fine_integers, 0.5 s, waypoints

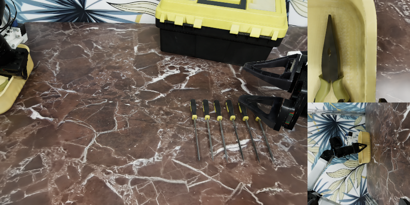R 273 -173 183, 51 85 -16, -2 -17 -99, 81. L 432 390 50, 25 15 -96, -2 -99 -16, 35. Camera -9 -10 481, 63 3 -78, 3 -100 -1
27252,-17309,18338,-17007,4121,-4495,8136,43155,39010,5044,-29623,543,-3749,3517

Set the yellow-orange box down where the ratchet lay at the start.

27203,-17249,18330,-17038,4131,-4461,8182,42460,38312,7302,-29742,406,-3559,3584
